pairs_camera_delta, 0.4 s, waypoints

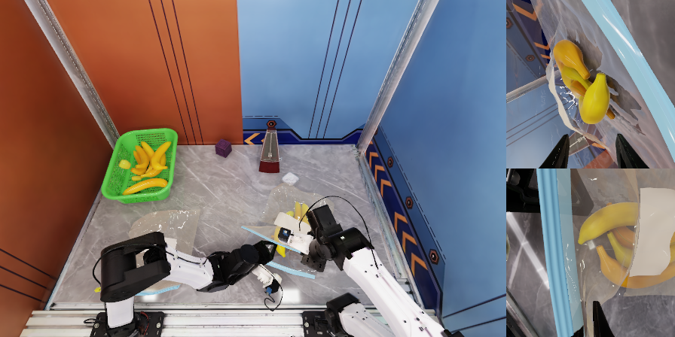R 162 258 783, -19 38 90, 40 -81 43, 7. L 55 265 851, 65 -16 74, -55 57 61, 45. Camera 880, 0 -65 -76

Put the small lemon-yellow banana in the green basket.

R: position x=+0 y=+0 z=+0 rotation rx=+0.1 ry=+0.0 rz=+0.0 grip=-7 | L: position x=+34 y=-7 z=+41 rotation rx=-2.4 ry=+6.2 rz=-4.3 grip=+1
